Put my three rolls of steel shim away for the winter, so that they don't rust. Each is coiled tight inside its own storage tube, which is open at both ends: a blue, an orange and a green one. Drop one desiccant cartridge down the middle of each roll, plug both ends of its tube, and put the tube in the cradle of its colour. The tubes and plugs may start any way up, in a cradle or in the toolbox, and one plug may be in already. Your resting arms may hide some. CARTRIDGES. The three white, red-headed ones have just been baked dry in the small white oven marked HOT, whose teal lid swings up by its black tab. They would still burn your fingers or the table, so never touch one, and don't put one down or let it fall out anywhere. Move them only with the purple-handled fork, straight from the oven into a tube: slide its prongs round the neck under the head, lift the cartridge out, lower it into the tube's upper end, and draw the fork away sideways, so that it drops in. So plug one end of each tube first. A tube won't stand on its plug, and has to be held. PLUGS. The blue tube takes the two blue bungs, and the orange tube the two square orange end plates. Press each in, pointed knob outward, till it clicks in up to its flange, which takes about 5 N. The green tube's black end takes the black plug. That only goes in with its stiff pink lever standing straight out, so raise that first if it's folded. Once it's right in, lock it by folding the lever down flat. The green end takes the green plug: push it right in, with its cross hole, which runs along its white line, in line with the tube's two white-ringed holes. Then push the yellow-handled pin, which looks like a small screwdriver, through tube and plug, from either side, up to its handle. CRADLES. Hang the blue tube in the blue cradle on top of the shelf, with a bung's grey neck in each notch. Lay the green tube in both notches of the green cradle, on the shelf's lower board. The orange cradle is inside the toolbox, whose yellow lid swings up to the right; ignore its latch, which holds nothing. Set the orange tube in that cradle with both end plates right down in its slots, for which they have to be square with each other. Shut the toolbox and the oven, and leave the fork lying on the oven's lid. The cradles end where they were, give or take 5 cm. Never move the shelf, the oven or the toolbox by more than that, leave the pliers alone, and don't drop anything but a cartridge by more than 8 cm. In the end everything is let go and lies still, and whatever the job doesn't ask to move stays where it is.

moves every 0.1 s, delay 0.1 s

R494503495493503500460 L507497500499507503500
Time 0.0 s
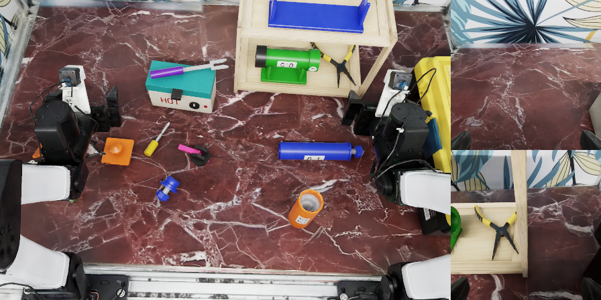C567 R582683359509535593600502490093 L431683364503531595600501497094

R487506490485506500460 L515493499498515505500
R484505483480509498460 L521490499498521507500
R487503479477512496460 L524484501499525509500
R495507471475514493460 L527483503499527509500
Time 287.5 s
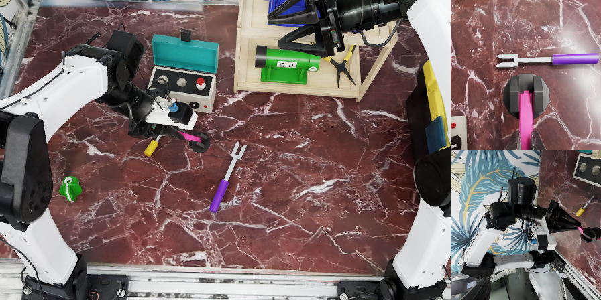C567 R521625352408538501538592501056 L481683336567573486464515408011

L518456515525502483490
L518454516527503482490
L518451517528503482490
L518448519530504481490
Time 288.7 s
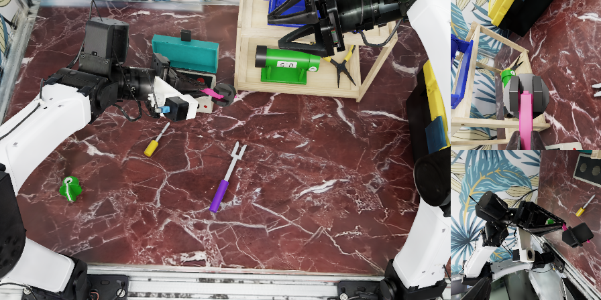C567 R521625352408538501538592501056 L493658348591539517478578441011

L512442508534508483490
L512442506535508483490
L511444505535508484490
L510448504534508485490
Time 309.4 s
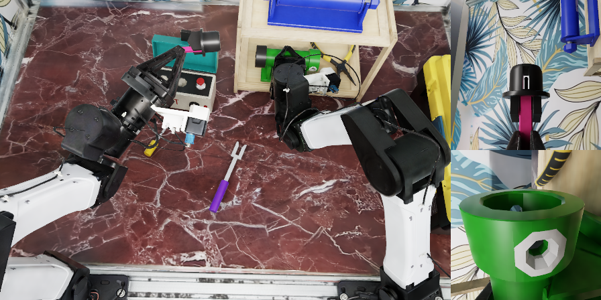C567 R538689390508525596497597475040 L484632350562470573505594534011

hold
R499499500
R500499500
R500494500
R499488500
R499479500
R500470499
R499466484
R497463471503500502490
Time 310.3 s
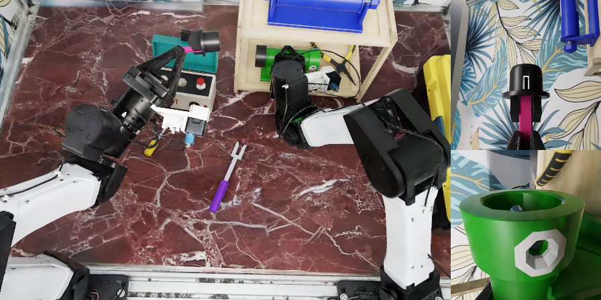C567 R539689390509528595499596472040 L484632350562470573505594534011

R497467473504500502490
R497474466504500503490
R499480463504502503490
R503483462504503503490
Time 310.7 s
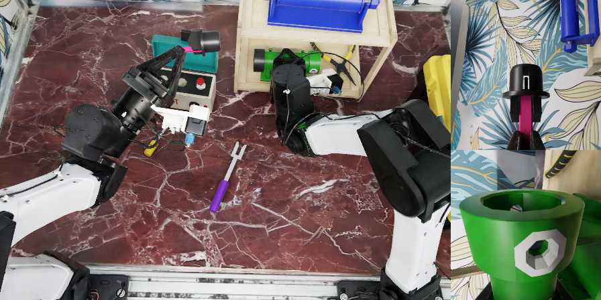C567 R537684382506530595501596470040 L484632350562470573505594534011

R503473469505503504490
R505466475506502505490
R508460479506502505490
R508460480505501504490
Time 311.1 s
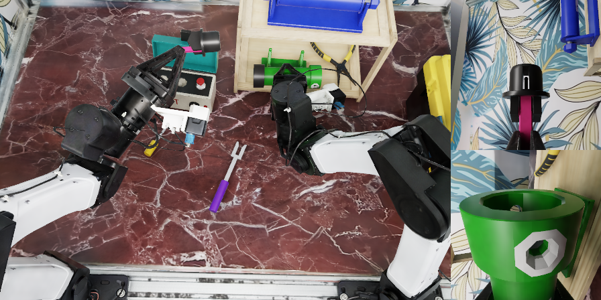C567 R536681372505530595502595470040 L484632350562470573505594534011

R508462480502501503490
R509464480500500501490
R509466479498500499490
R508468479497501498490
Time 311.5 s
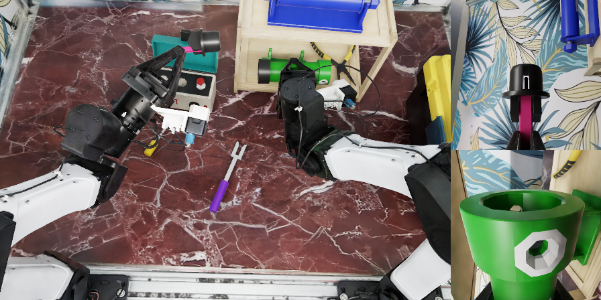C567 R538670368504529596501596471040 L484632350562470573505594534011

R504470481497500497490
R501467483497501497490
R498458486500501498490
R496450487503501498490
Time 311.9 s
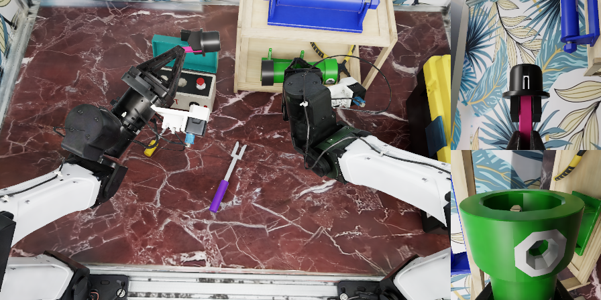C567 R538664363504535594506594465040 L484632350562470573505594534011

R492438486507500499490
R489430485509499499490
R486423483512498500490
R486420482514497502490
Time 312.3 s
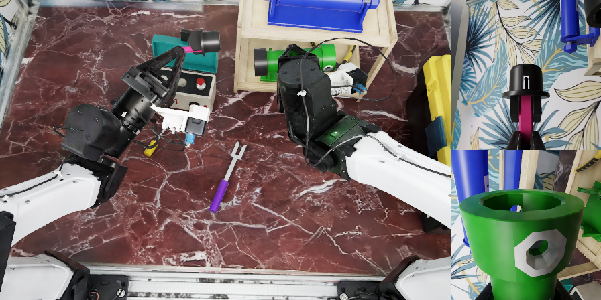C567 R532649360501532595509595469040 L484632350562470573505594534011

R489439485512499502490
R493459489509501502490
R496475493506502501490
R497481494504502501490
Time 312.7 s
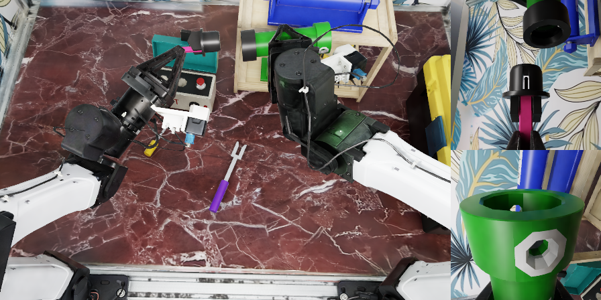C567 R526634357497523597510597477040 L484632350562470573505594534011

R497481496505502502490
R495481496505502503490
R494482497505502503490
R495482497505502503490
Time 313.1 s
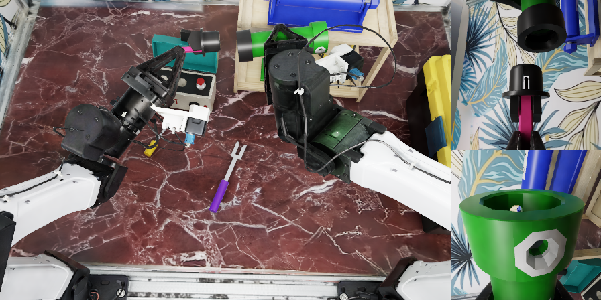C567 R524633356497522597511597478040 L484632350562470573505594534011

R498482498505502504490
R501483498504502504490
R502483498504502504490
R501483498504502504490
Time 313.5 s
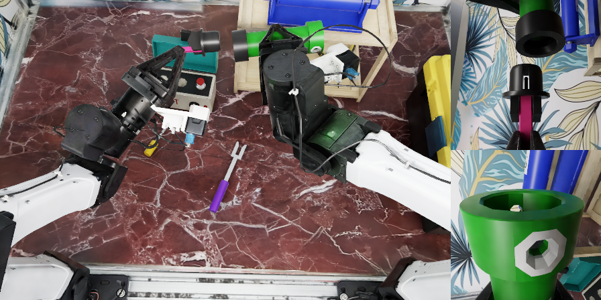C567 R523632356497522597512597478040 L484632350562470573505594534011

R502485498504502504490
R502487498504502503490
R502489498503501503490
R501490499503501503490
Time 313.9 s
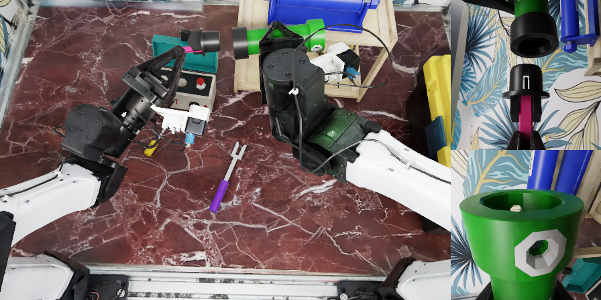C567 R523631356498521598511597480040 L484632350562470573505594534011

R501491499502500503490
R501492499
R501494499
R501496499
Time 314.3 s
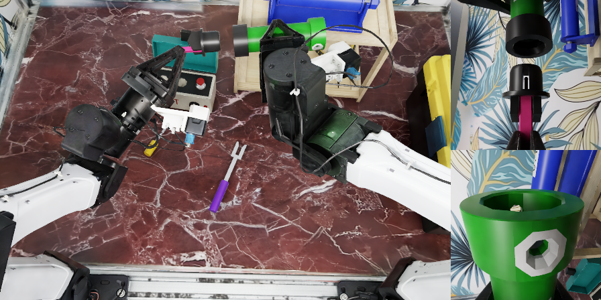C567 R523629356498519598509598481040 L484632350562470573505594534011

R500498499
hold
hold
hold
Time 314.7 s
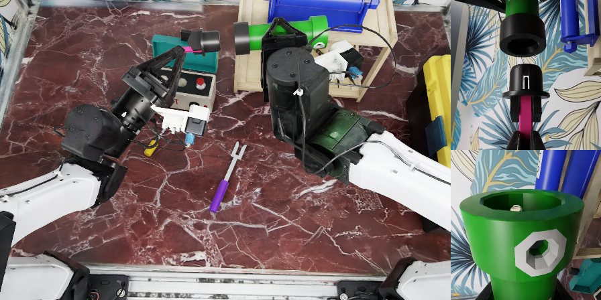C567 R524628355498518598508598482040 L484632350562470573505594534011

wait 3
R499501500 L504498502500502500490
R498501501 L508496503500505500490
R498501501 L510495504501505501490
R497501502 L510496505500505501490
R496503503 L509498506500503501490
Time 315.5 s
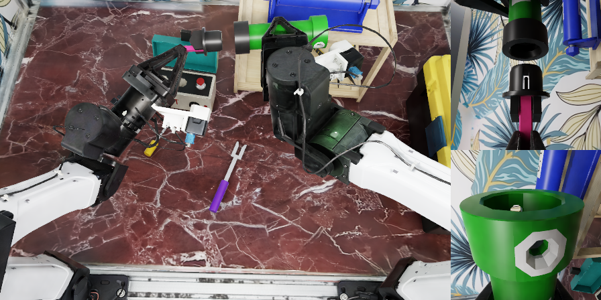C567 R523628355498518598507598482040 L486631349563469571506593535011

R494504504 L507501507
R493505505 L507501508
R492507506 L506500508
R491510507498500498490 L506499508
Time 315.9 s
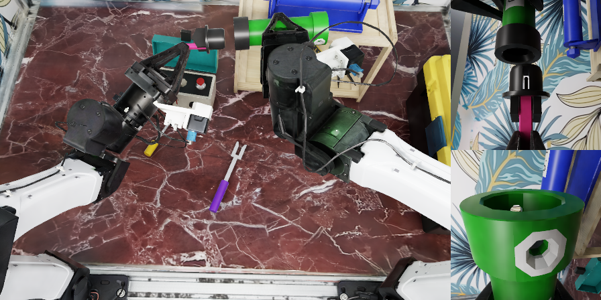C567 R523626356498516599506598484040 L486631350564470570506594535011

R492512506498500497490 L506499508
R492512506498500497490 L506500507
R493511505498500497490 L506500507
R493509506 L505501507
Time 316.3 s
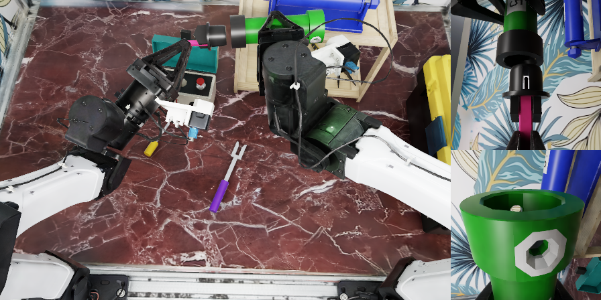C567 R522626357498517599506598483040 L487631351564469570506593535011

R494509505 L505501506
R495510504 L505501505
R496511503498500497490 L505500504
R496512503498500497490 L504499504
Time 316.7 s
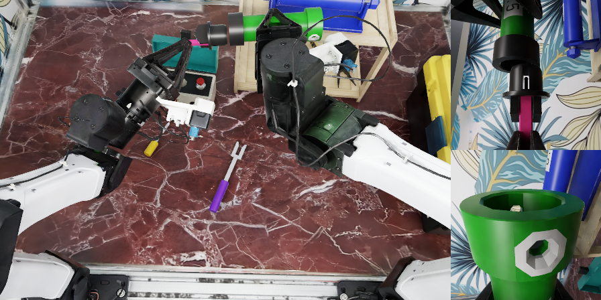C567 R521626358498517599506598484040 L487631352564470571506594535011

R497510502 L504500505
R499506501 L504500504
R500503500 L503502502
hold
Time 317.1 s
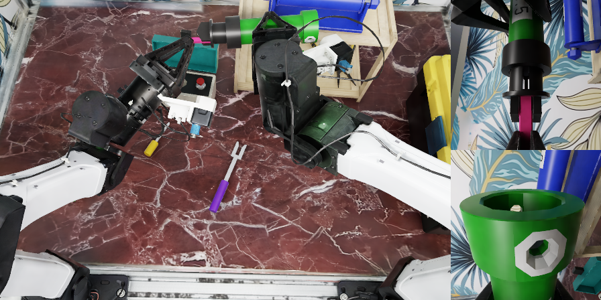C567 R520628358498518598508598482040 L488631353565470570506594535011

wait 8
L501500499
L502500498500499498490
L505499499
L508499499
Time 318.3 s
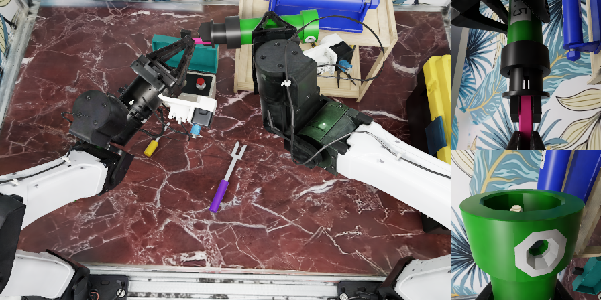C567 R520628358498518598508598482040 L489631353565470570506594535011

L509498500
L509498500
L509498500
L509497500
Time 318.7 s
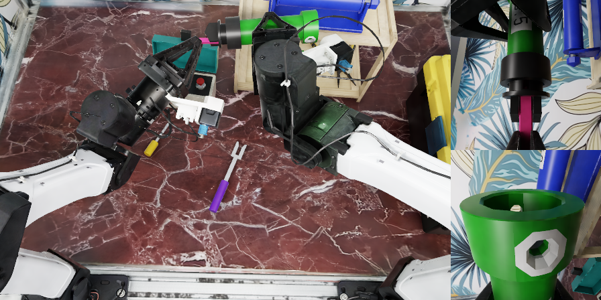C567 R520628358498518598509598482040 L492631353565470570507594534011

L506497499
L506497500
R499500500 L507497499
L507497499
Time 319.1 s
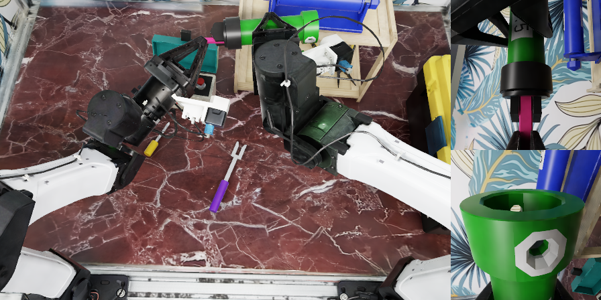C567 R521628358499518598509598482040 L494631353564470570507594533011

R498501500 L505497499
R497501500 L504498498
R497501500 L504498498
R497501500 L504498498
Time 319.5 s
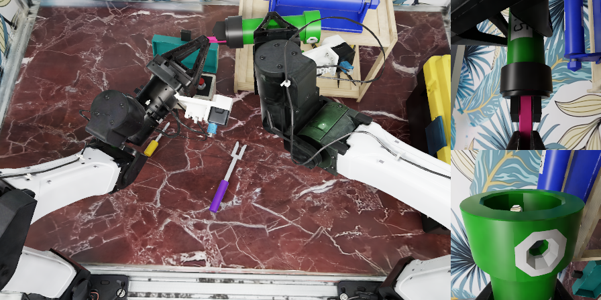C567 R521628358500518598508598482040 L494631353564470571507594533011

R497501500 L504498498
R497501500 L503498498
R496501499 L503498498
R496501499 L502498499
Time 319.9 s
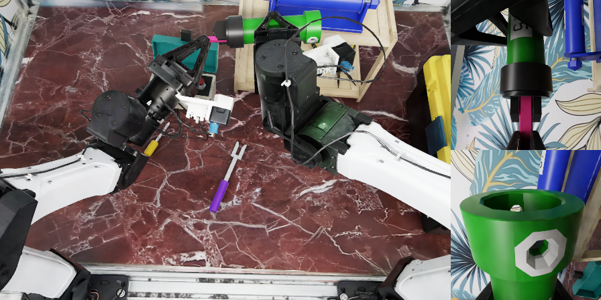C567 R521628358500518598508598482040 L495631353563470572507594534011

R496501499 L502498499
R496501499 L502499499
R496501499 L502499498
R497501499 L501499499
R497501499 L501499499
R497501499 L502499498
R497501499 L501499499
R497501499
R497501499
R495502502499493497490 L500499501500505502490
R493504504498488495490 L498498504501509503490
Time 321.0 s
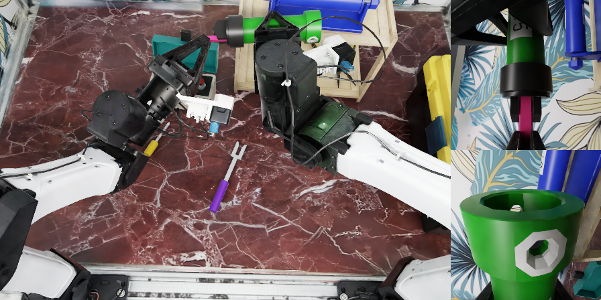C567 R521628359500518598508598482040 L495631354563469572506594534011

R492503506498483493490 L499497505501513504490
R492502506498481491490 L500497504501515505490
R491501504498480490490 L500496502501516504490
R491500503498479490490 L500495501501516504490
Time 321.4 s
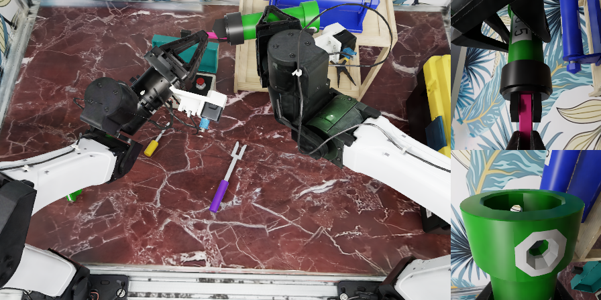C567 R521628362489519598512598482040 L494631356571472565505594535011

R490499502499479490490 L500494500501516504490
R489498501499478490490 L500494500501516504490
R488497500499478490490 L500493500501516503490
R488497500498478489490 L500492500501516503490
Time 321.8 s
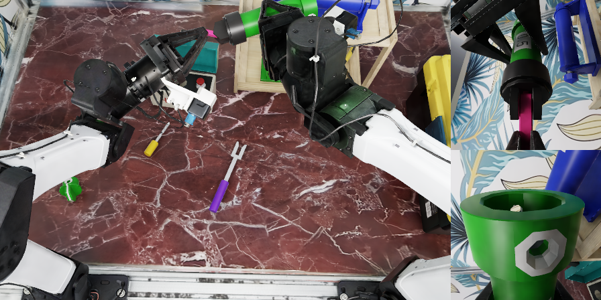C567 R520628365475521594520597484040 L494631357581476553505594535011

R487498500498478490490 L500493501501516503490
R486499500498478490490 L499493501500515504490
R485502501497479491490 L498496502499515504490
R484504501497479491490 L499498502498514504490
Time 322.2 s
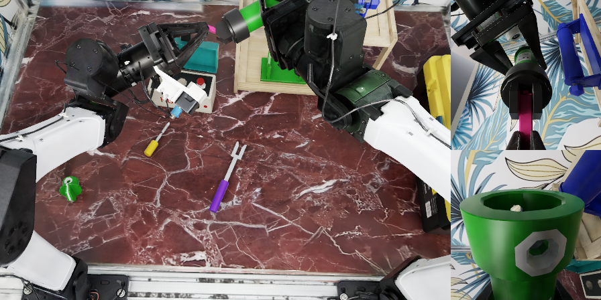C567 R518625367460523589530595488040 L495629358590478538507593537011

R485504501497479492490 L499498502498514504490
R486504500497479492490 L500498502498514504490
R488504498497484494490 L499497500498510503490
R488503498497485495490 L499496500498509503490
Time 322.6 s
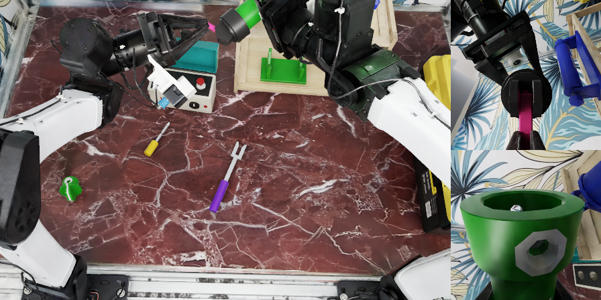C567 R516625369447528580538592493040 L495629359596483523507593536011

R488503498497485495490 L500496501498509503490
R491502500498488496490 L500496503498507502490
R491503500497487496490 L501497503498508502490
R490504499497486495490 L501497502498509502490
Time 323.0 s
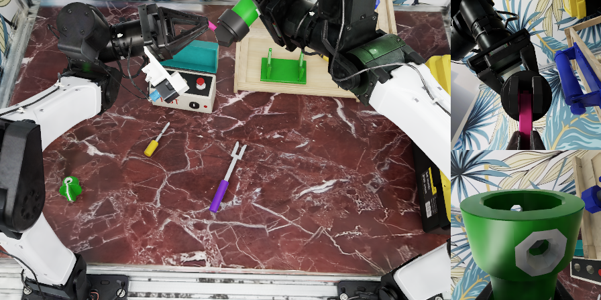C567 R513625370439531573543590498040 L495629360598487513508593536011

R491502500497489496490 L500496504498506502490
R491504495497490497490 L499497500499504501490
R492506491497492498490 L499498497498503501490
R492506491497493498490 L499499497
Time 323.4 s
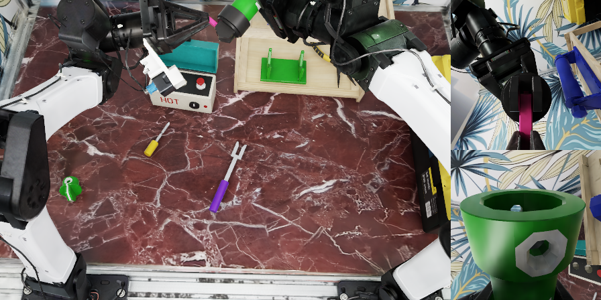C567 R513624372436533570545589499040 L495628361599488508508593536011

R493506492498493498490 L500498498
R493506492498494498490 L500498499
R493505493498494499490 L500497499
R494505494498495499490 L500497500
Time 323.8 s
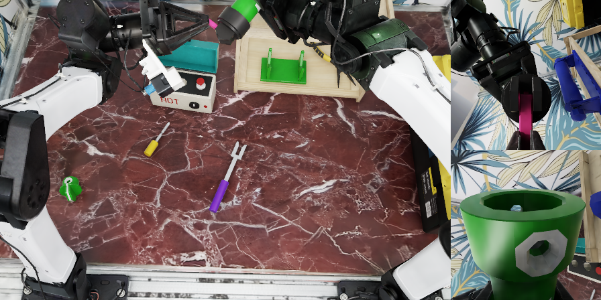C567 R513624372435533568545589499040 L495629360599489506508593535010

R494505494498495499490 L499497501
R494504494498495499490 L499496502
R494504494499496499490 L499497502
R494504494499496499490 L499496502
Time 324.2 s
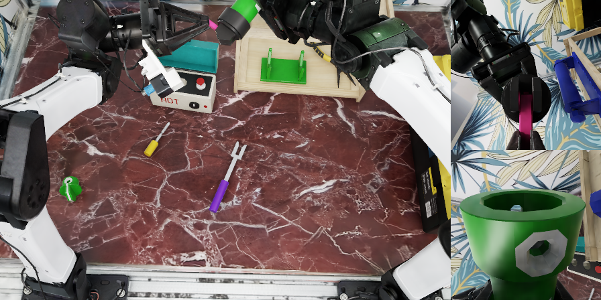C567 R513624372435534568546589499040 L495629360599489505508594534010

R494505494499496499490 L499497502
R494505494499496499490 L499497502
R496503494499499501490 L500497500500497499491
R498502495500502502490 L501498498499495498491
R498502495 L501498498499495498520
R498502495 L501498498499496498520
R499497496501502502490 L500495498500495498516
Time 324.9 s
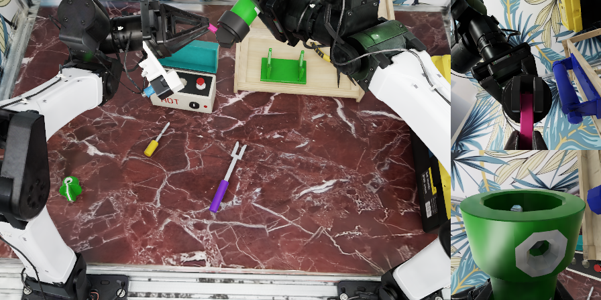C567 R511627370433535565546589499040 L496630359599489504509594534021

R511487508504508502490 L495496503499494498500
R519483517506513502490 L494497503499494498500
R521483519506514501490 L494499503498494498500
R521483519506514501490 L495500503497495499500
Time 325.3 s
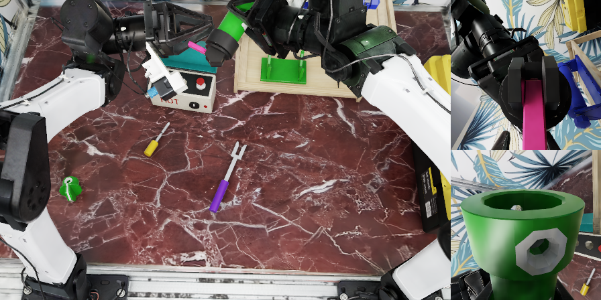C567 R506629366428537558545589499040 L497628358599488505510593536029

R518483516506513501490 L496502503497496499500
R517484515506512501490 L488503503498498500500
R513486510506509501490 L481506502498498501500
R510498505511502498490 L471507498496499500500
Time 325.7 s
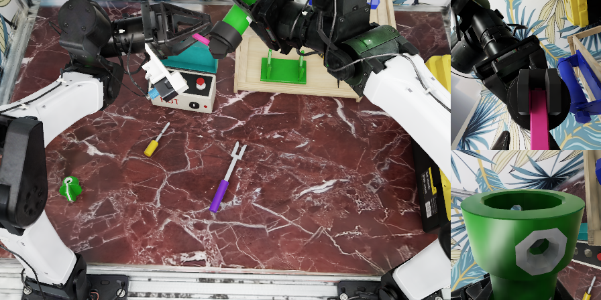C567 R509627369432535564544590498040 L496628359599487508509593535029

R508513502515496495490 L463507495494499500500
R504522500515493492490 L472506492488498498509
R499520499514492492490 L484505490482497497509
R495511497514491494490 L495504488478496496505
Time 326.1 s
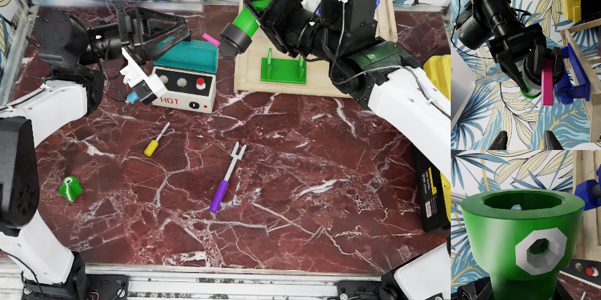C567 R514631370435531569548587507040 L486631359598487515508596528035

R494506495514490495490 L498504492476494495500
R495506495514490495490 L499508496473492495500
R496507495513491495490 L500513498471491495500
R495508494513491495490 L501517498469491495500
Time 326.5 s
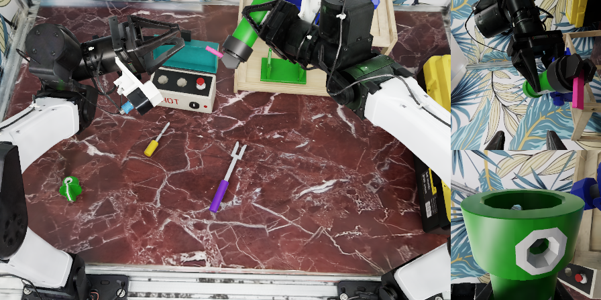C567 R513636369432527568552583519040 L484630354597487523511599509038

R495509494513491495490 L501518497469491494500
R495509494513491495490 L501520497469490494500
R496508494513491495490 L501521496469490495500
R496509494513491495490 L502522495470490495500
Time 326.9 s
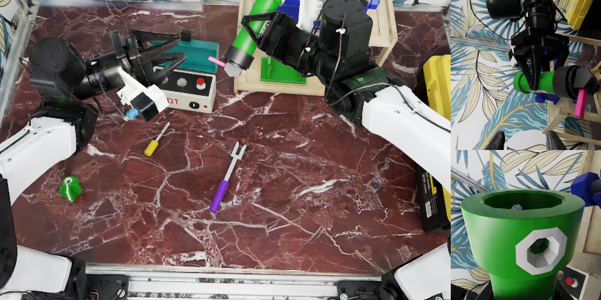C567 R513639369430523567555578530040 L484634351594491534515597484038

R496510494513491495490 L502523493470489495500
R496512494512491495490 L503526492470489495500
R495513494512492495490 L503528491470489496500
R495515495513492494490 L502529490470488496500
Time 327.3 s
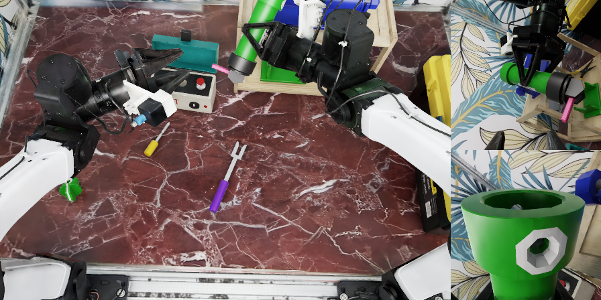C567 R514642367427519566556572541040 L485638346589498545522589461038

R495519495514491493490 L502531489470488496500
R495522495515491493490 L502533487470487496500
R495527496515491492490 L502534487470487497500
R494529496514491492490 L501536486471486497500
